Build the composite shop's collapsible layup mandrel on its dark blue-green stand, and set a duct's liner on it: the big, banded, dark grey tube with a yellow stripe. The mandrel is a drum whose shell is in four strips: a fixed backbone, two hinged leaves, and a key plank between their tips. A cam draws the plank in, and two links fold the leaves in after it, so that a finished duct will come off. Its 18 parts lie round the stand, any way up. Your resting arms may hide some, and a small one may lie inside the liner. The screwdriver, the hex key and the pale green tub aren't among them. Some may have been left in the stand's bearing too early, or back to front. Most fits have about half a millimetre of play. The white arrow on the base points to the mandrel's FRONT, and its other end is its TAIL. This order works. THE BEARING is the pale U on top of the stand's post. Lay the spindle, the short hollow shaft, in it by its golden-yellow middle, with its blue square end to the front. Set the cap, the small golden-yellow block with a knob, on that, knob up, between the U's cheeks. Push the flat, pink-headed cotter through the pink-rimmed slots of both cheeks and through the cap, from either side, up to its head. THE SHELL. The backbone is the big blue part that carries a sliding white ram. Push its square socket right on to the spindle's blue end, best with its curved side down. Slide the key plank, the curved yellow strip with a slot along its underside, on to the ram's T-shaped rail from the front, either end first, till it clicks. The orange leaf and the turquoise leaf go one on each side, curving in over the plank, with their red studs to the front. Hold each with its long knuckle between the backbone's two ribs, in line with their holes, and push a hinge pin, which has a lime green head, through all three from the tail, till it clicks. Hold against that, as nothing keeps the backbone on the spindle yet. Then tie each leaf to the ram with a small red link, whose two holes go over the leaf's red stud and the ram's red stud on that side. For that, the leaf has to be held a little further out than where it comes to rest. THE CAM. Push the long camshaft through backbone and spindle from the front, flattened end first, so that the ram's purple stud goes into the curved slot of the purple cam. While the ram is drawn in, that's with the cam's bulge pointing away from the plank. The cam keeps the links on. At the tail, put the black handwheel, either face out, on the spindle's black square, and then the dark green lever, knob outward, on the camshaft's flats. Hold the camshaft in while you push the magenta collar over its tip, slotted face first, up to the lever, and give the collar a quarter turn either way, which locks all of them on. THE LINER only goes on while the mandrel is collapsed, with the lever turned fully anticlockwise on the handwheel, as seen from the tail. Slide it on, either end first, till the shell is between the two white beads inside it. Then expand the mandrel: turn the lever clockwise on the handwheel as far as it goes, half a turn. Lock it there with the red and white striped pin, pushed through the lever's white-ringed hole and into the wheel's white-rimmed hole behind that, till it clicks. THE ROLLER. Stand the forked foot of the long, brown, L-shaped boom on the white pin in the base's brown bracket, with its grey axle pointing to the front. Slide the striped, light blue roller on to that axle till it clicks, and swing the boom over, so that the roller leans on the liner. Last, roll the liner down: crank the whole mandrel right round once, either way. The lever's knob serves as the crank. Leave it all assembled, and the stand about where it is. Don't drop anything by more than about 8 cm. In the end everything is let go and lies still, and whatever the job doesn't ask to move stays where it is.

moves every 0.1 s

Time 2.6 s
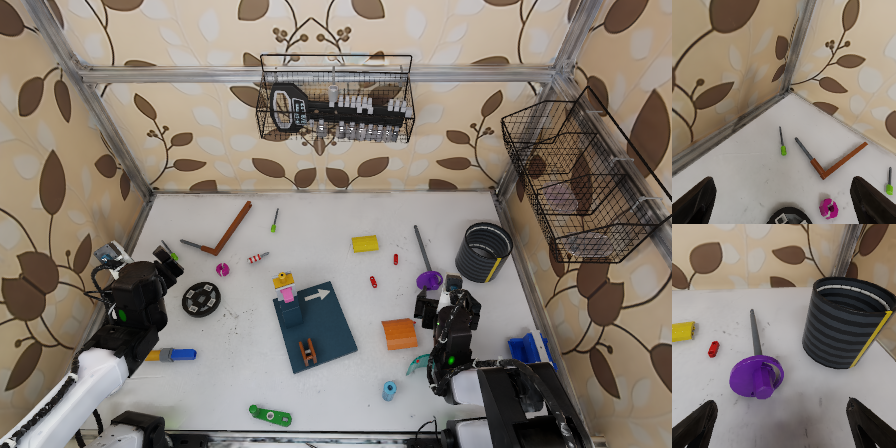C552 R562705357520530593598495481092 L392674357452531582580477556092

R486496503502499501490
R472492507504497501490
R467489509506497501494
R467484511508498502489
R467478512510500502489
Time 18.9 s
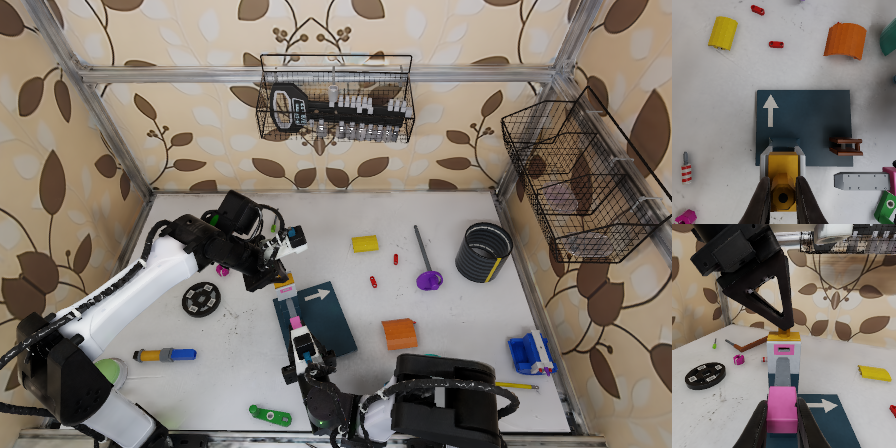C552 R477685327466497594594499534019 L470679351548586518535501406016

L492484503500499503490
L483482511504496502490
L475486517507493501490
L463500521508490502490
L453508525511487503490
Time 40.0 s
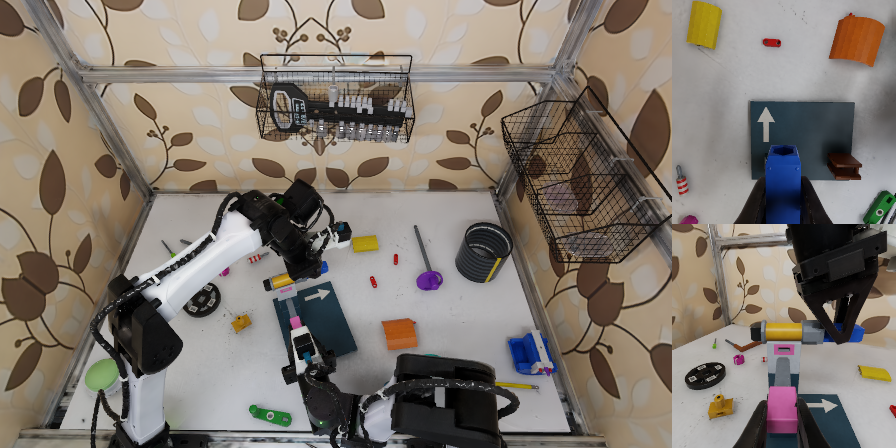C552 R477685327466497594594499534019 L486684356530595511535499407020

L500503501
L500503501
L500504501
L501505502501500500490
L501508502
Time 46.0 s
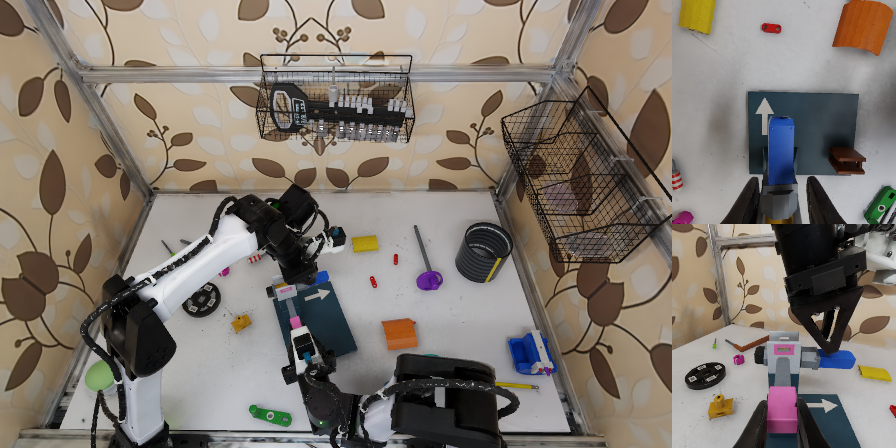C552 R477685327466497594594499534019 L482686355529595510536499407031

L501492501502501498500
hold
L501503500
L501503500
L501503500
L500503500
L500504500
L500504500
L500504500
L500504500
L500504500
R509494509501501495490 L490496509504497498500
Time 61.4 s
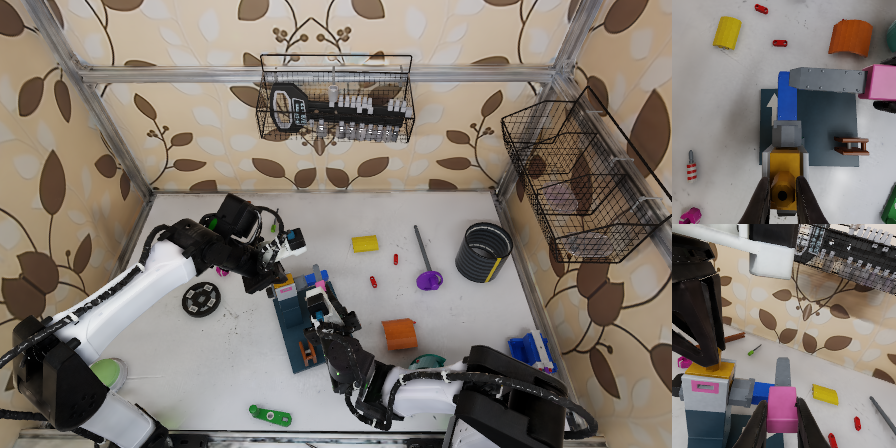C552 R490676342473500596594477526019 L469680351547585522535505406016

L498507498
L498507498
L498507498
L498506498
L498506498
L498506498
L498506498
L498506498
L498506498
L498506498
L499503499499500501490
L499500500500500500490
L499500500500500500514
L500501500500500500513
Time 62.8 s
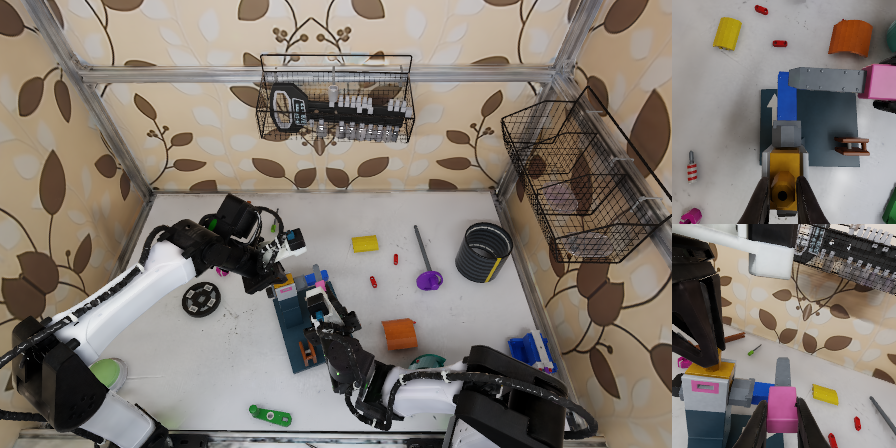C552 R490676342473500596594477526019 L469681351547586521534505406022

L500500500500500500511
L501494503
L502490504503500499500
L502490504503500499500
L497484500
L493479497501500499500
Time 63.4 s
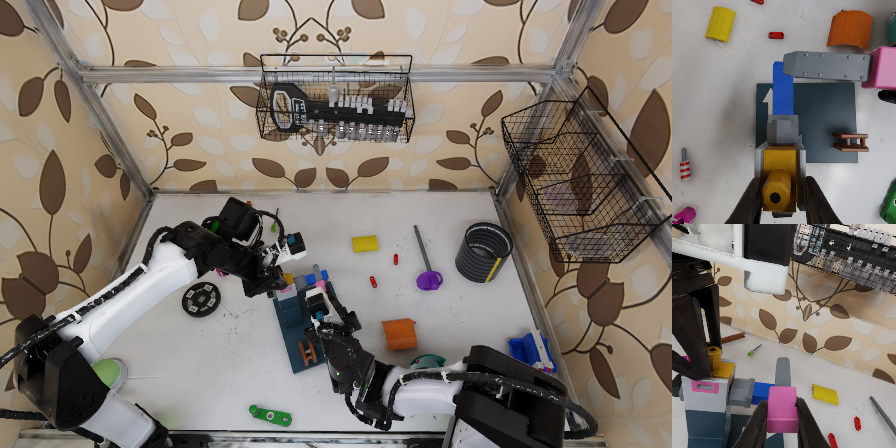C552 R490676342473500596594477526019 L468682350546587519534503406028

L488468496
L486459495503500498500
L488464496504500497500
L493475494503500497500
L497484493502501498500
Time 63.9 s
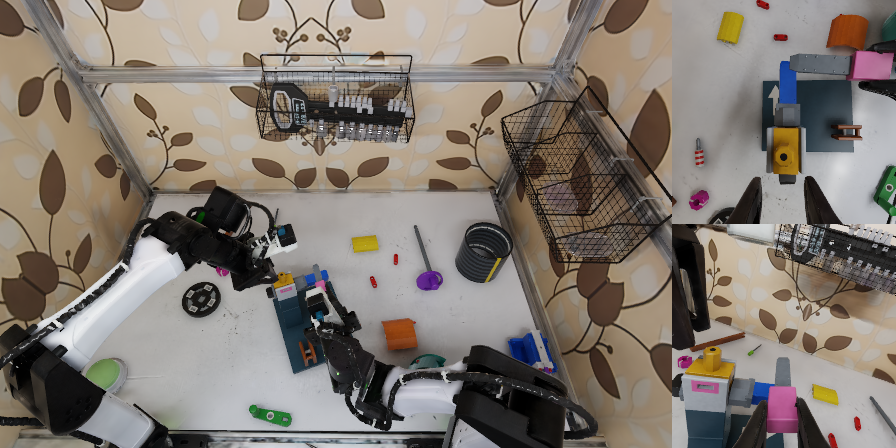C552 R490676342473500596594477526019 L464675350545587521535505406028

L499488496
L500487497502501497500
L501487498502500497500
L501487499502500497500
L501489500502500497500
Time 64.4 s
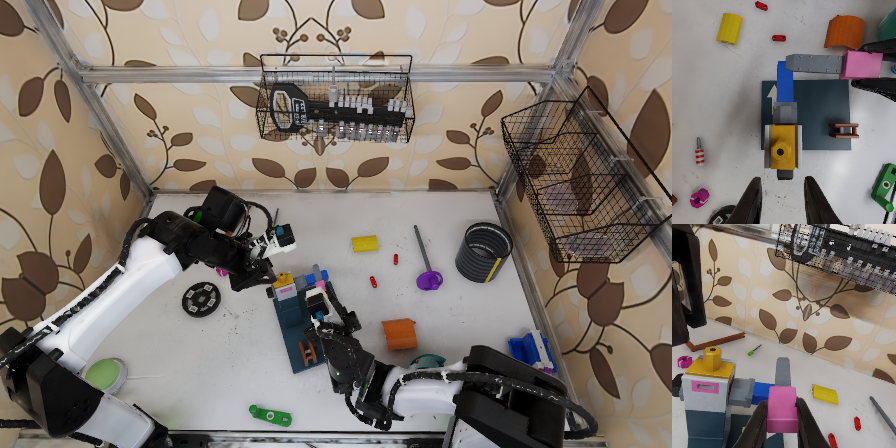C552 R490676342473500596594477526019 L464673349546586521534505406028

L501493500
hold
hold
hold
hold
R493504487499499507490 L494507498494495498500
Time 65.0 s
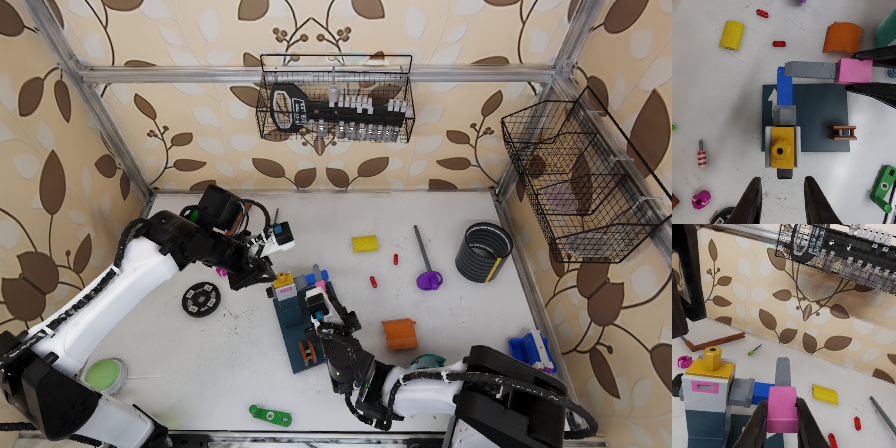C552 R490676342473500596594477526019 L464671349548585522534505406028

R486508475498498514490 L487512495489490497500
R486509474498498515490 L487513494488490497500
R485519476496498514490 L484519489484488496500
R488522480495499513490 L486520487483487495500
R491521484495500511490 L487518487484488496500
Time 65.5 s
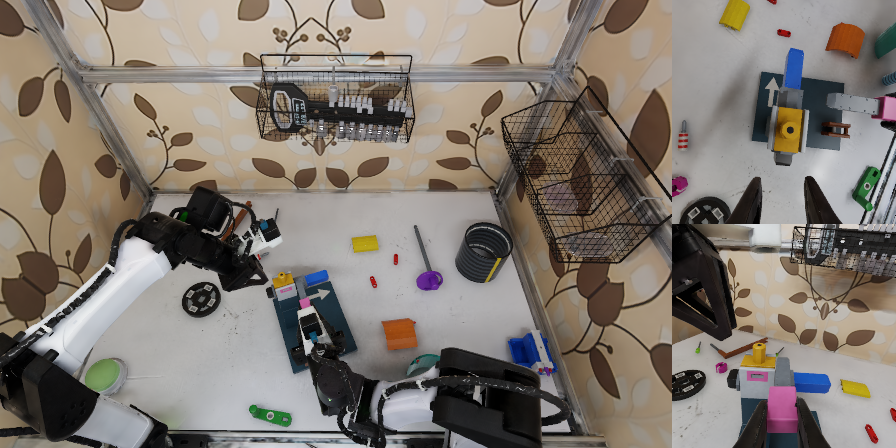C552 R481679333467498594594493533019 L458675348549585517547491412028

R490521487496499508490 L487517488485488496500
R491518492497499507490 L488517489486489496500
R490518494497499505490 L487518489487490497500
R491513495497499504490 L491514490489492498500
R494507498498500503490 L493513491491494499500
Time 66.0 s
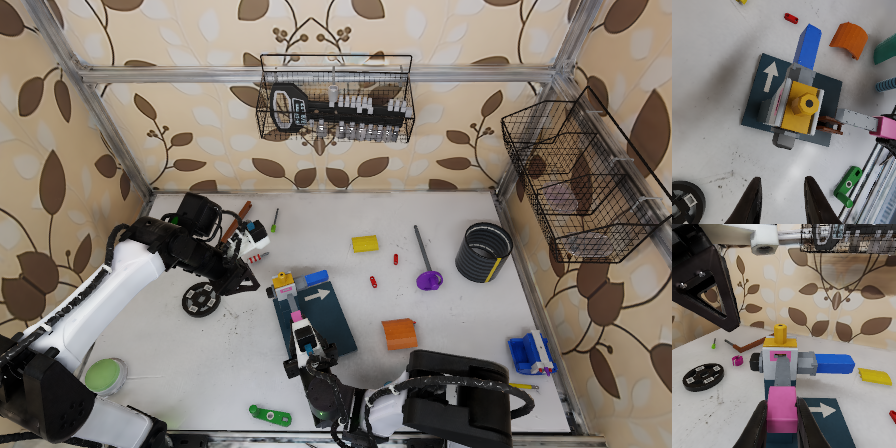C552 R477684329465498593594499535019 L454679347551585513556478420028

R496506501 L493512491491494499500
R498508503 L491513491491494499500
R498510503 L491513491491494499500
R498510504 L492513490492495499500
R497509504499500498490 L493513490492495499500
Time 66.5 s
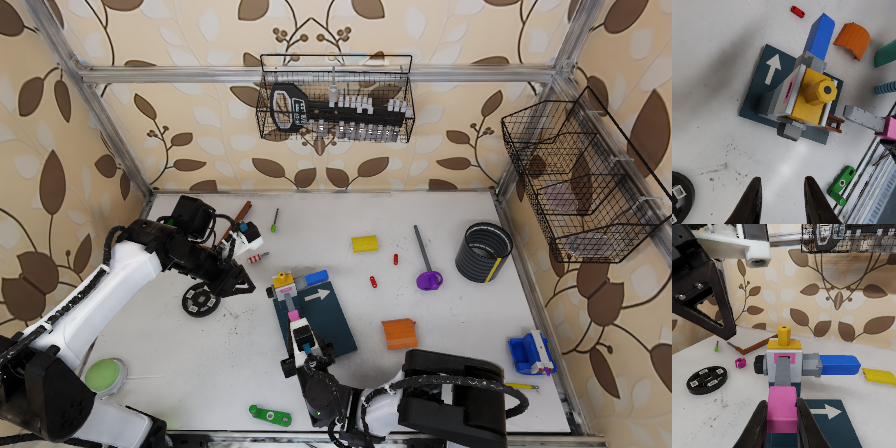C552 R476684330465498593593501535019 L451681346551585511561473426028

R497509504 L494511491493496499500
R499509503 L496509492494497500500
R499509502 L498508493495498500500
R499509502 L499508492495499500500
R499509502 L499508492496499500500
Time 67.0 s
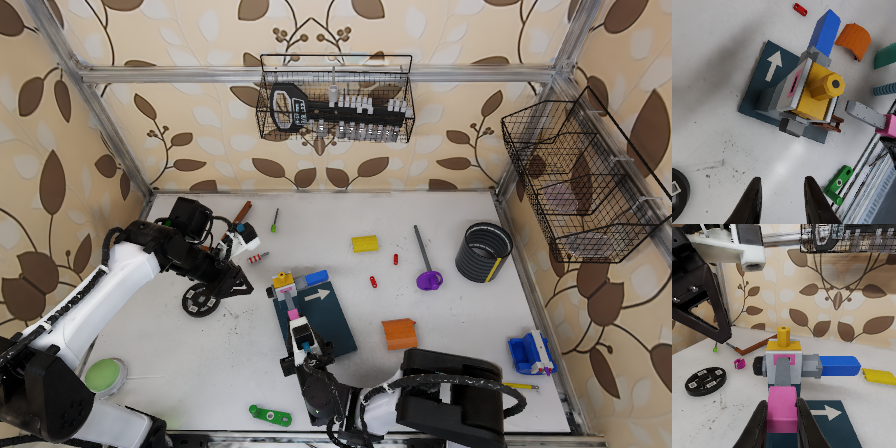C552 R476684330465498594594501535019 L450682346552585510563470428028

R499509501 L499508492496499501500
R500508501 L499506494496499501500
R500504501 L500503497
R500502500 L500502498
R500502500
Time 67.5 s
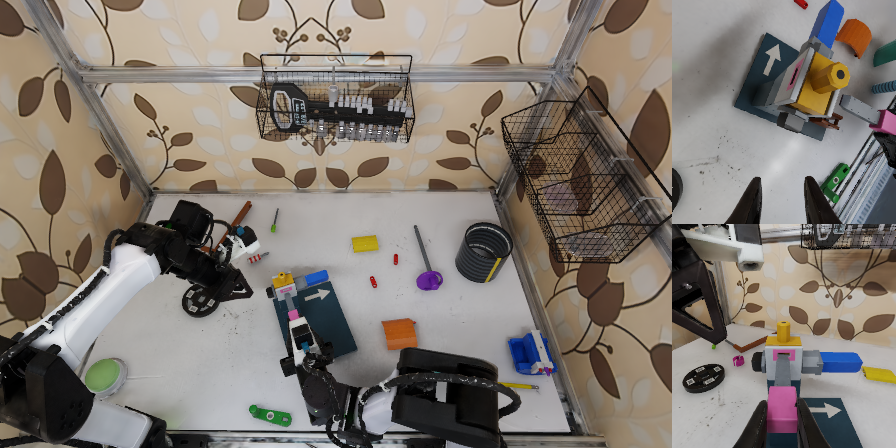C552 R476685331465499594594500535019 L450684344552585508564468430028

R500502500
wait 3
R500501501
R501502503
R501502503
R500501503
hold
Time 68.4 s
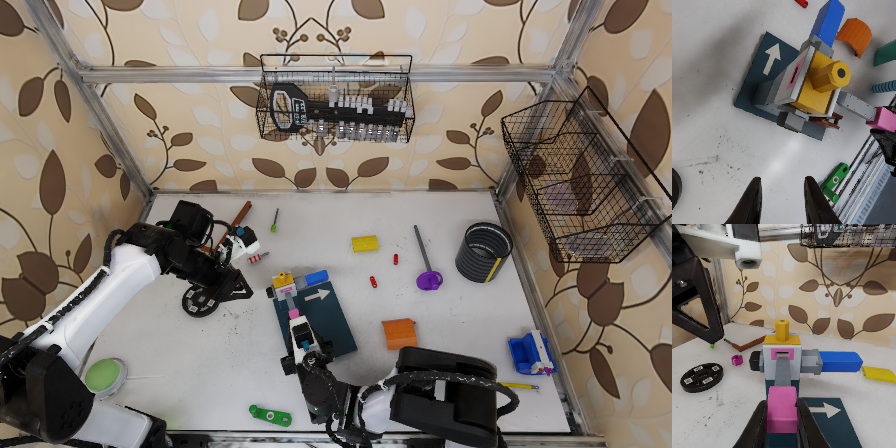C552 R476686331465499594594500535019 L450684344552585508564468430028

R499500501
hold
R500500502
R500499502
R499499502
R499499502
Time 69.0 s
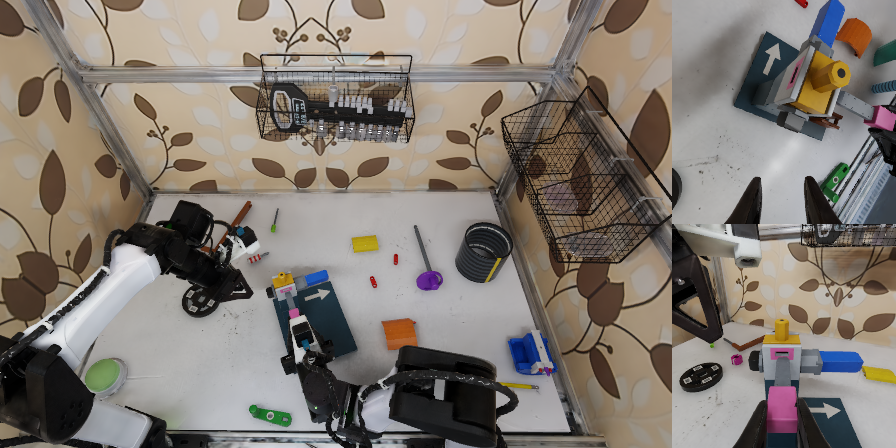C552 R476686332465500594594499535019 L450684344552585508564468430028

R499499501
R499498502
R499498502
R499498502
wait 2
R499500501
hold
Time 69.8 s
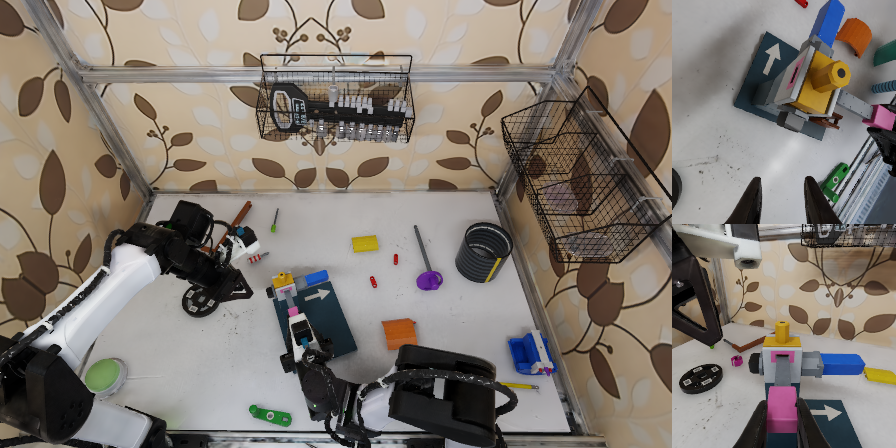C552 R475686333465499594594500535019 L450684344552585508564468430028

hold
hold
R500501501
R500501502
R499500502
R498500503
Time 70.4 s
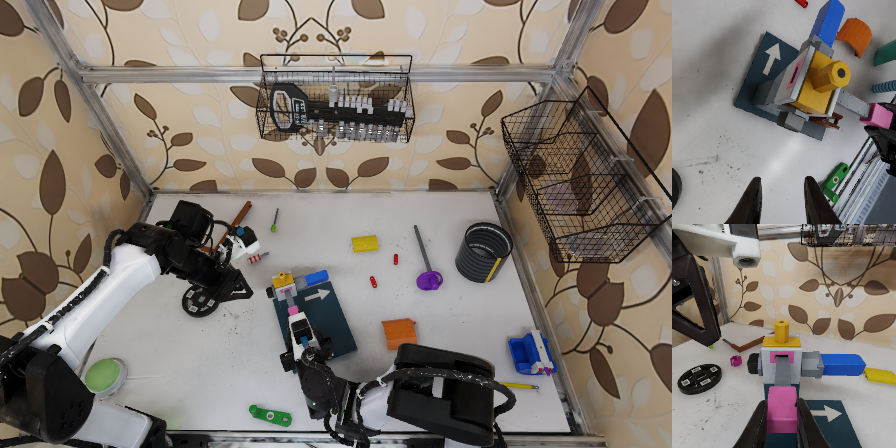C552 R475686333465500594594500535019 L450684344552585508564468430028

R498499503
R499500503
R499500501
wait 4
R499500501
R498500502
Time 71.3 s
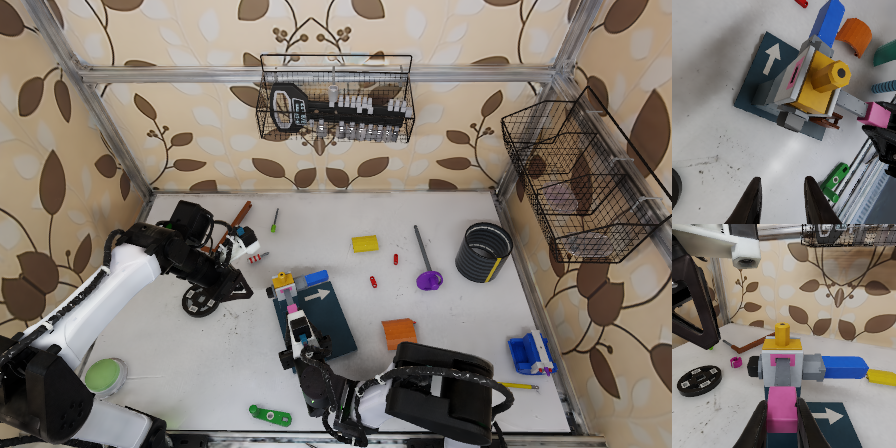C552 R475686334465499594594500535019 L450684344552585508564468430028

R497500505
R497500507
R496500508
R495500509
R495501509
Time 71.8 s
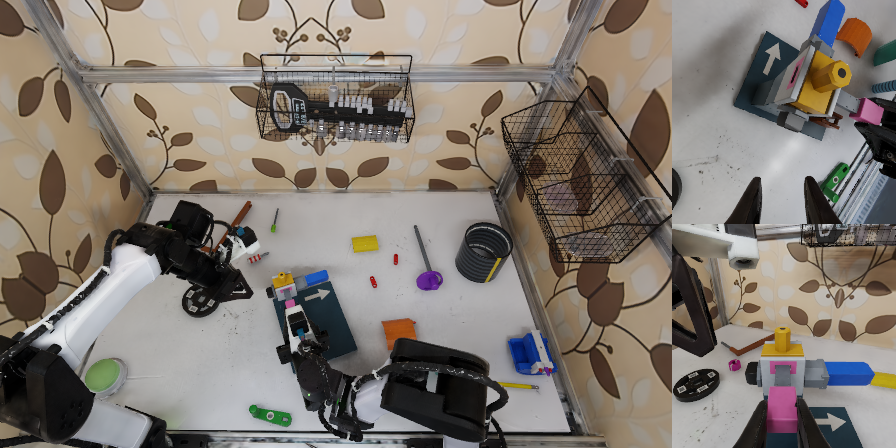C552 R473686337466499594594500534019 L450684344551585508564468430028

R495501510
R496500508
R497500507
R497500506
R497501506
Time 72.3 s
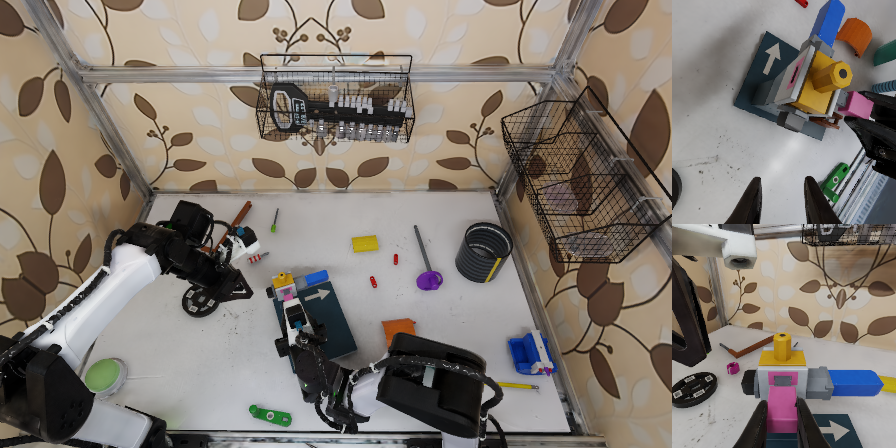C552 R472686341466500594594500534019 L450684344551585508564468430028

R498500507
R498500508
R499500506
R499499507500501500490
R500499507
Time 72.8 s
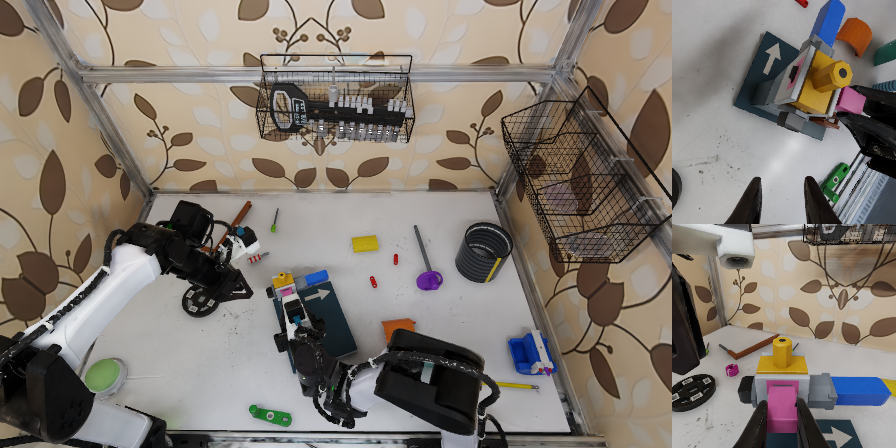C552 R471686343465500594594500535019 L450684344551585508564468430028

R500498509501502501490
R501499507
R502499505
R502498505
R502498505
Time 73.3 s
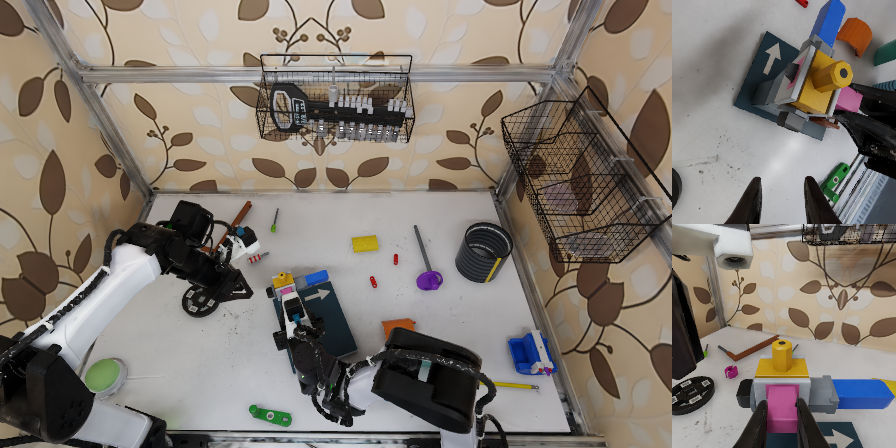C552 R471686344466499594594500534019 L450684344551585508564468430028

R502498505
R502498505
R502498505
R502498505
R502499505
R502499505
R502498505
R502498505
R502498505
R502498505
R501500502
R500500500500500500490
R500500500500500500514
R501500500500500500513
R501500500500500500512
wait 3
R504500494
R507500488500502500500
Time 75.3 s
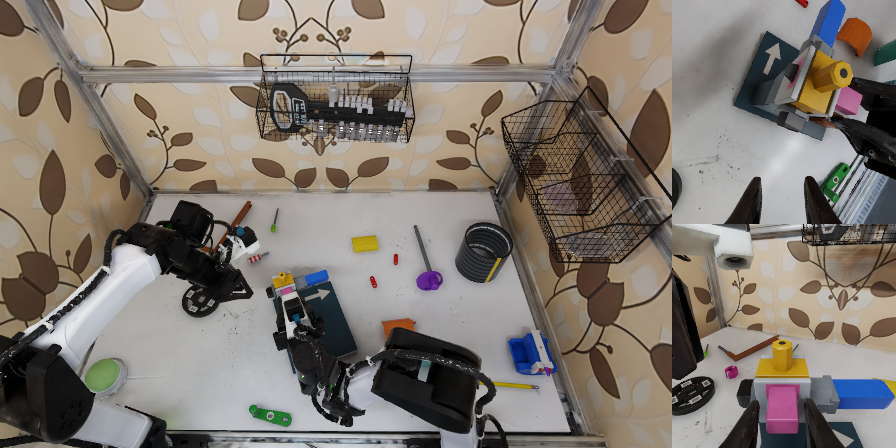C552 R471686344466499594594500534031 L450684344551585508564468430028

R508500487
R509499485
R510496485
R510494486
R510492487501501503500
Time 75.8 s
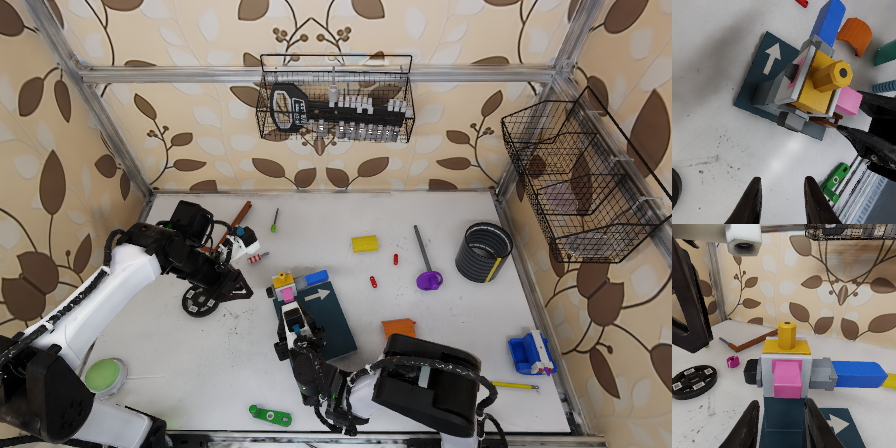C552 R472688339465501594594498535031 L450684344551585508564468430028

R510491488501501503500
R510491488501501503500
R509491488501501503500
R508492490501501503500
R508493494501501503500
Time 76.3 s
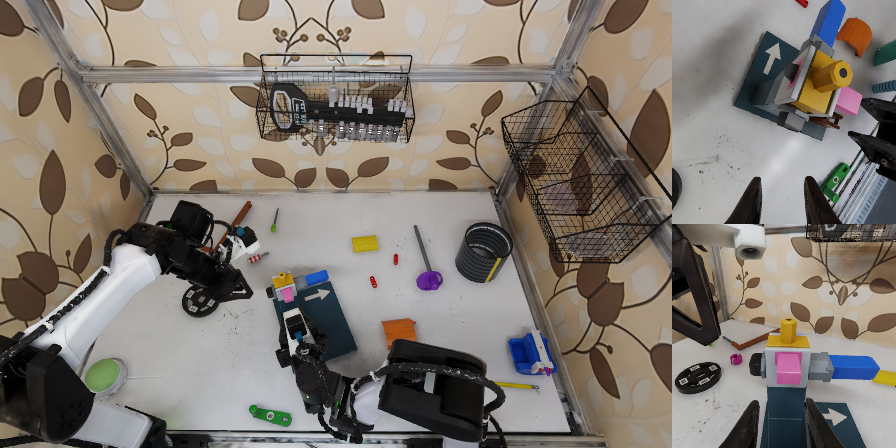C552 R473688336465501594593498535031 L450684344551585508564468430028

R507493496501501503500
R507493497501501503500
R507493497501501503500
R507493497501501503500
R505493497
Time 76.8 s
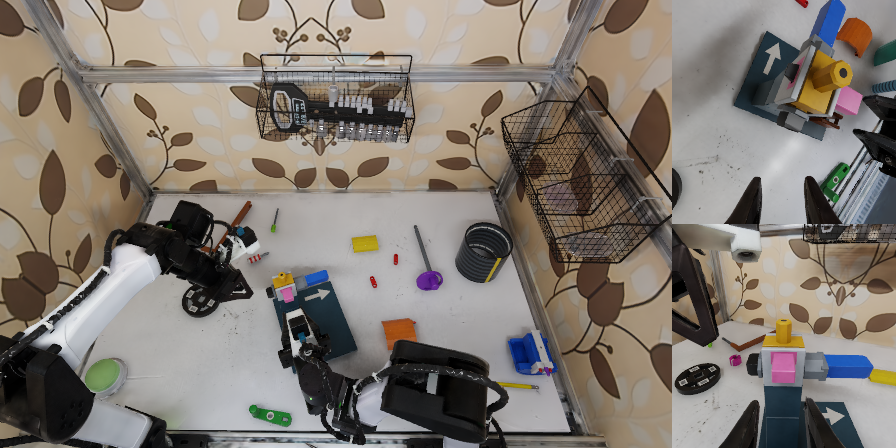C552 R474687335465500594594499535031 L450684344551585508564468430028

R503495498
R501498498
hold
hold
hold
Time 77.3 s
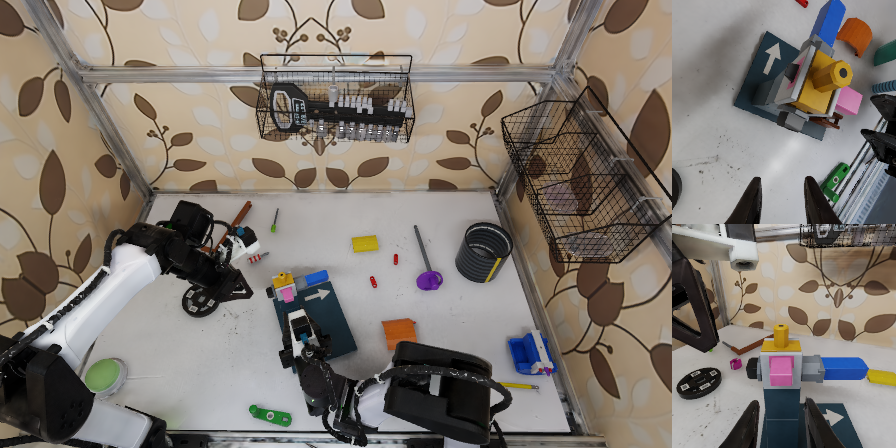C552 R475686335466499594594501534031 L450684344551585508564468430028

hold
R514505503495500495500 L502501511498497495500
R528510507491499491500 L504503522495494491500
R536513509488498488500 L507504529494493487500
R538520512486498486500 L510501534494492485500
R536530511484497483500 L513495535496493483500
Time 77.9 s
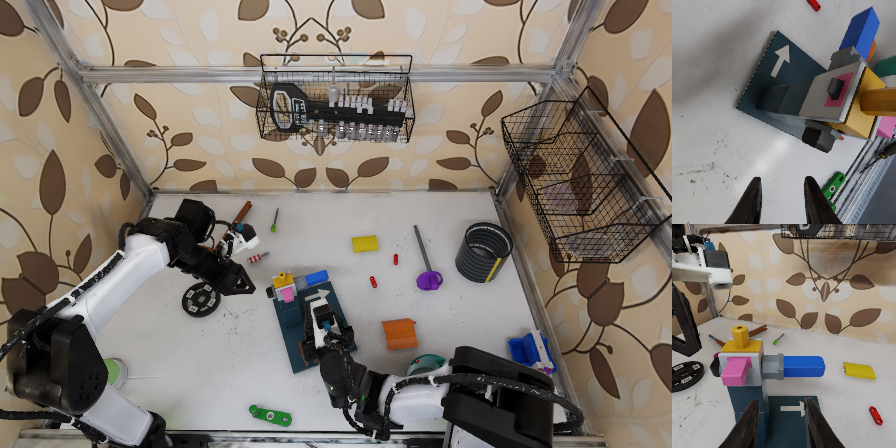C552 R487684338467508594594499533031 L449690351556583503567457439028

R535536509483496482500 L514492536497493482500
R537536509482497483506 L514495535496493482500
R537534508482497485506 L513498533495493483500
R538533507482498486500 L513498532495494483500
R539533505482498487500 L513500531494495484500
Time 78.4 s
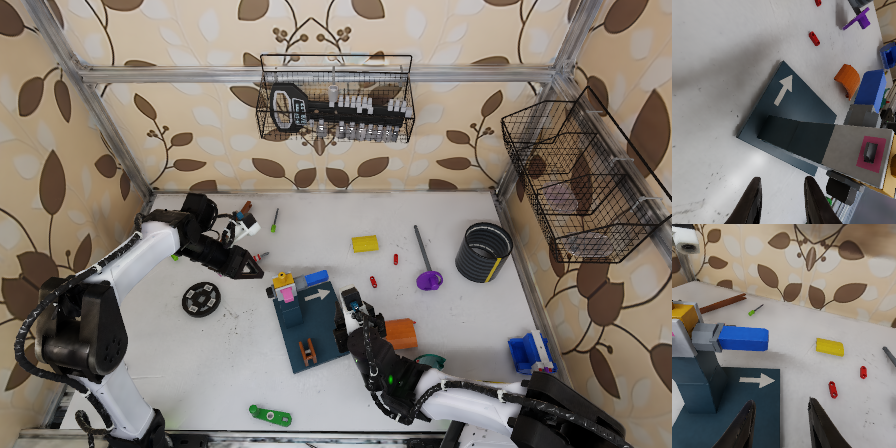C552 R504690343471527592594491532037 L452694362568573501564441451028

R539532503482498487500 L513500531494495484500
R539531502482498488500 L512502529494495484500
R539528500482498489505 L511504527494495485500
R540528498482498490505 L510504527494496485500
R538525496483498491500 L510504528495496485500
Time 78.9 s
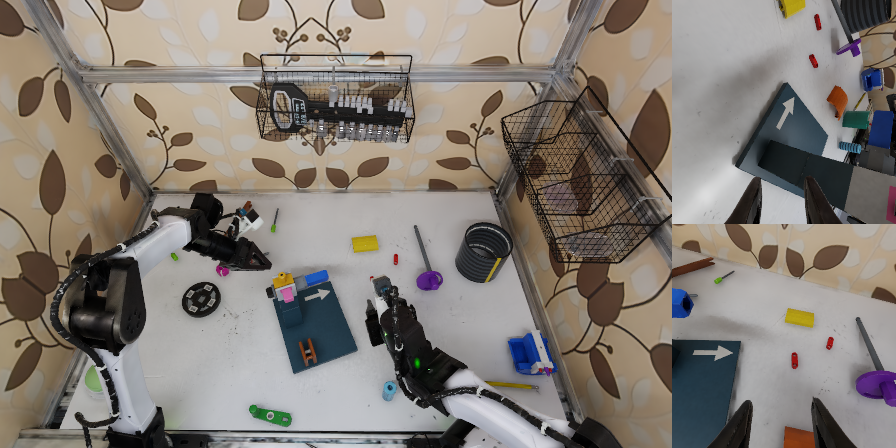C552 R522695346479544588595489528041 L455701371577564498559428463028

R537523493483498492500 L508498521497497488500
R537521491484498493500 L506493513500498491500
R536518490484498494500 L505487508502499493500
R535514488485498495500 L505486507503500494500
R535512486485498496500 L504487506503500495500
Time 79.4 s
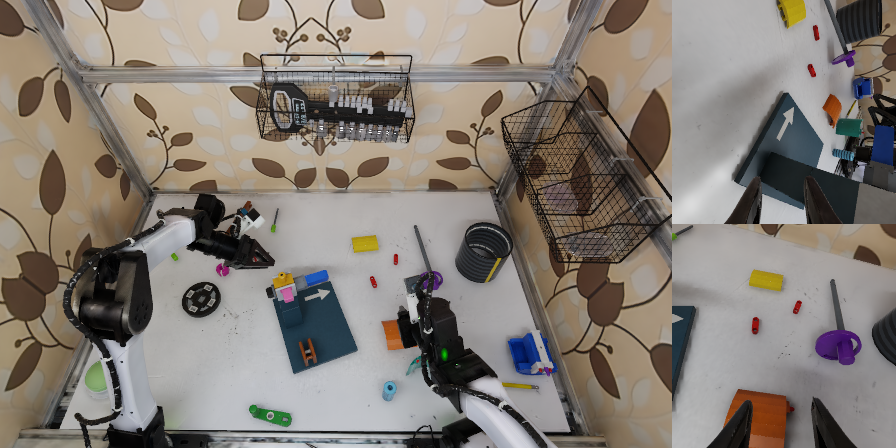C552 R541701344488558580596487523041 L456703374580559498556424467028

R532507486487498498500 L503487506503500495500
R532503485488498499506 L503489505502500496500
R531502483488498499506 L502492504502500497500
R530502482488498499500 L500495502
R529501480488499500500
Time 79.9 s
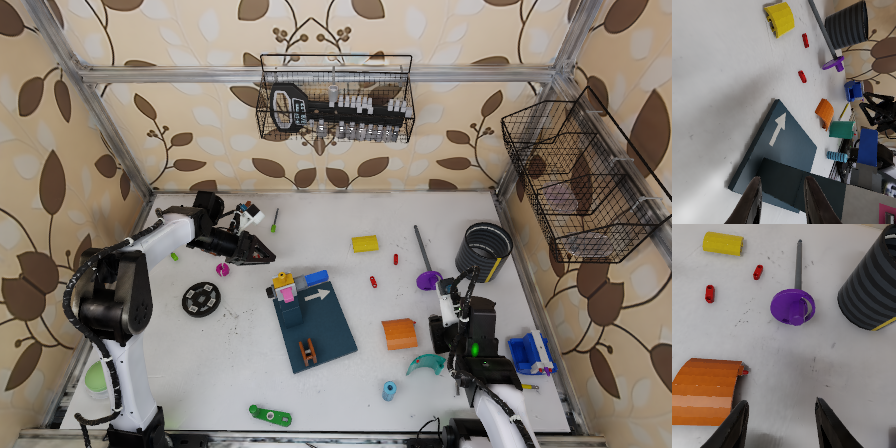C552 R558703339497569573598488516046 L457700375583556499552422466028

R529501478488499501500
R529500478488499501500
R529499478488499501500
R528498478487499502500
R529498478487499502500
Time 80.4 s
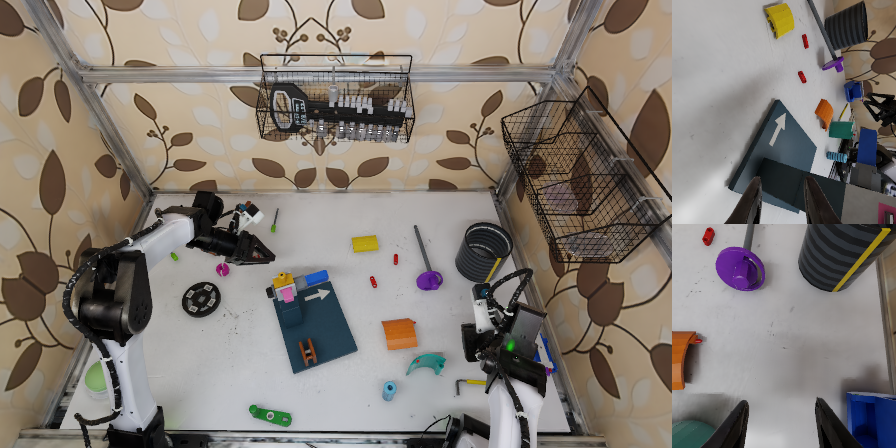C552 R575703331505577563599488507046 L457700375583556499552422466028

R530500480486499503500
R530500481485499504500
R531500483485499504500
R518499488490498504500
R519501490490498505500
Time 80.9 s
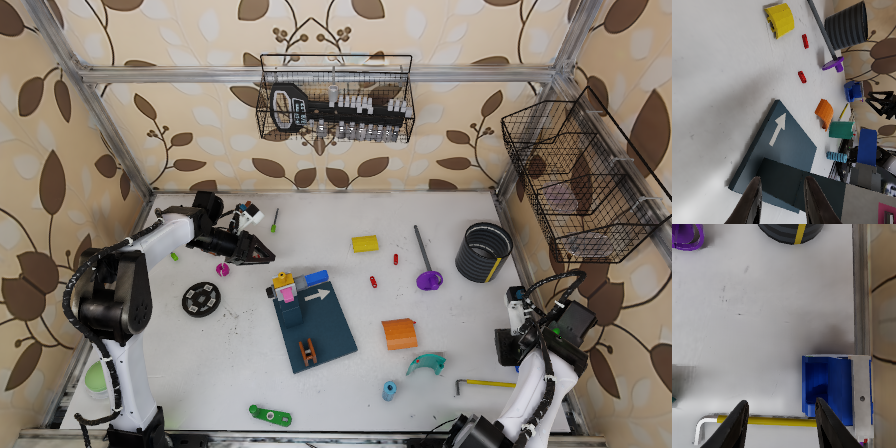C552 R590704325508587548600490501046 L457700375583556499552422466028

R524502491489498505500
R532503492487500506500
R525503493489500505500
R518504493490498504500
R514504494491498504500
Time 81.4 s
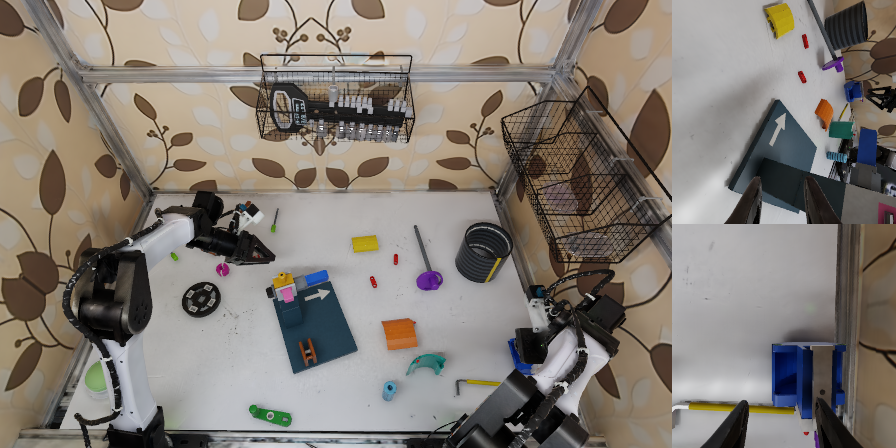C552 R601705323506593537600494501046 L457700375583556499552422466028

R515506495491498505500
R513506494492499505500
R510504494493499505500
R507503495494499505500
R506503496495499505500
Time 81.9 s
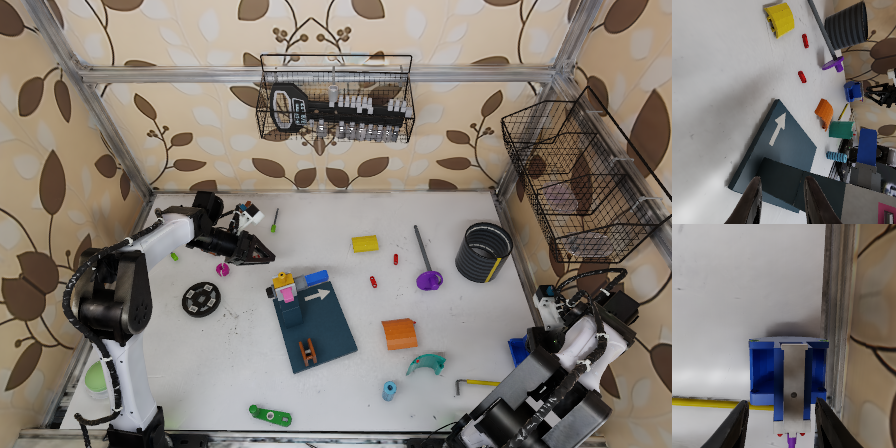C552 R607707323504595530600495501046 L457700375583556499552422466028

R505503495495499505500
R505503495495499505500
R505503495495499505500
R502502496496499505500
R499502496497499505500
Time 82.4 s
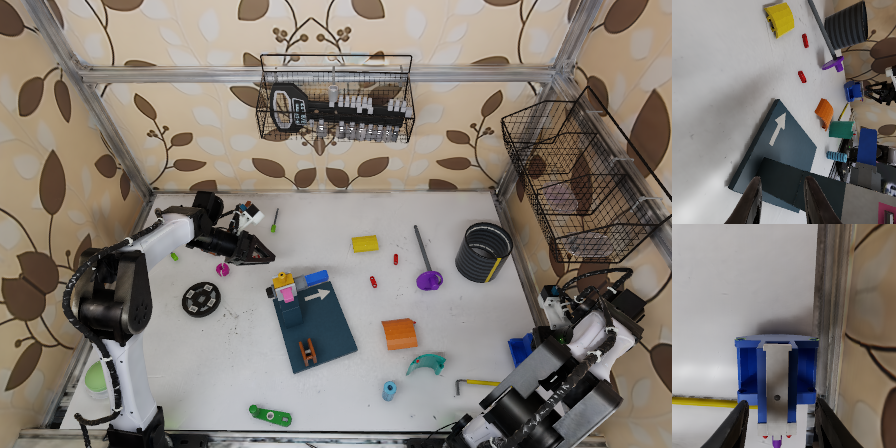C552 R610708323504596527600496501046 L457700375583556499552422466028

R497501496498499505500
R497500496498500505500
R496500496498500505500
R496500496498500505500
R497501497498499504500
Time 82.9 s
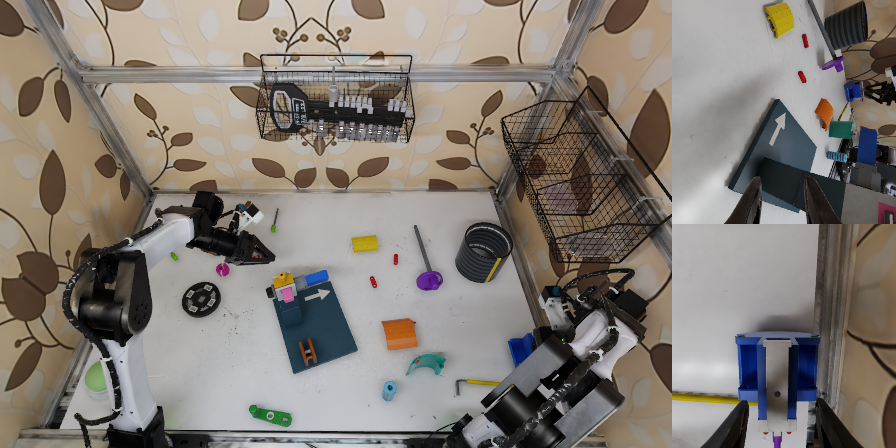C552 R610708322502597526600498501046 L457700375583556499552422466028

R497501498499499503500
R497501500
R498500501
R499499502
R499499502
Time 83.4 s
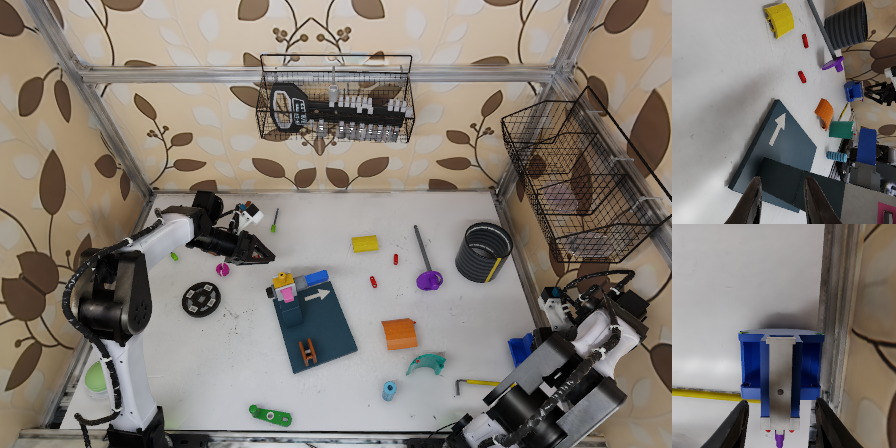C552 R609708322500597525600500502046 L457700375583556499552422465028

hold
hold
hold
R501507504
R502513507501501499500
R501519507
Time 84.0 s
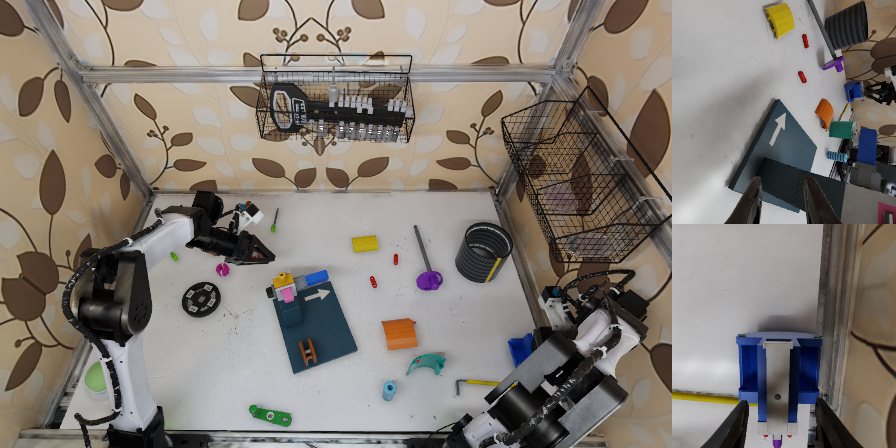C552 R610709323500597526600499502046 L457700375583556499552422465028

R499522506
R496522504
R496520503
R496518502499501501500
R495516501
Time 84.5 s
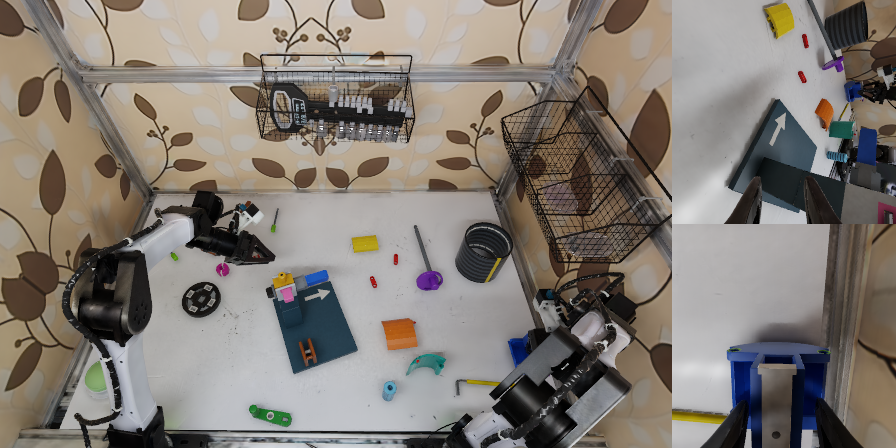C552 R610715324500597526600499503046 L457700375583556499552422465028

R496513500
R495510499
R496509499
R495509498
R495509498498502502460
